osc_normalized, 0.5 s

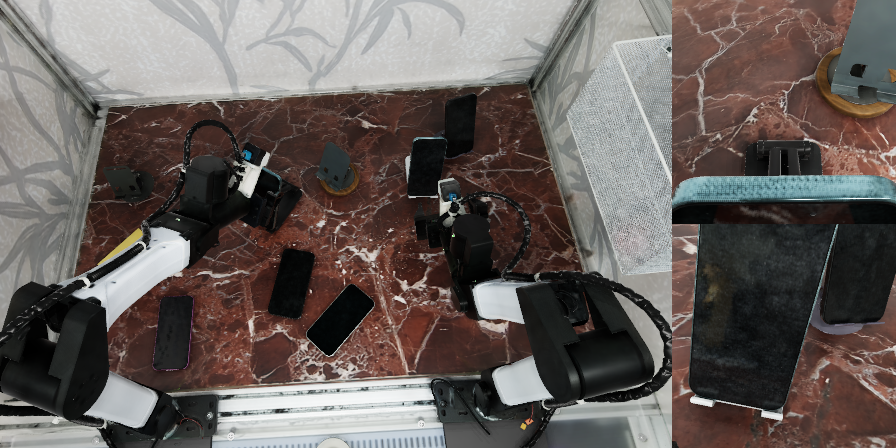R 381 -267 77, 92 -1 -40, 6 -98 18, 91. L 420 107 115, 63 -44 -64, -56 -83 1, 71. Camera 13 -34 864, 39 0 -92, -5 -100 -2

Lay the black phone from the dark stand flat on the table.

[0.000, 0.000, 0.000, 0.000, 0.000, 0.000, -1.00, -0.302, 0.207, 0.090, 0.229, 0.415, 0.346, 0.34]
